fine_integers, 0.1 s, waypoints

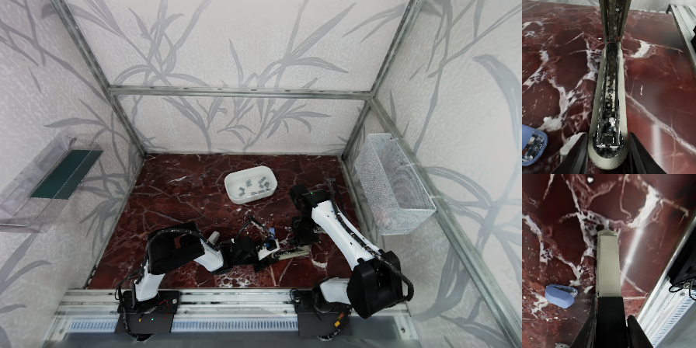R 178 -229 137, -8 3 -100, -97 -24 7, 28. L 162 -142 19, 20 -86 -46, -97 -23 2, 38. Camera -130 -64 901, 63 -2 -78, -1 -100 3
17802,-22883,13694,24515,-19150,-1312,2823,16180,-14224,1889,17643,-13824,10509,3753

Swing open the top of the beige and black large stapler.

19023,-27383,14529,23785,-18948,588,1734,16045,-13183,624,18032,-14172,10147,2646
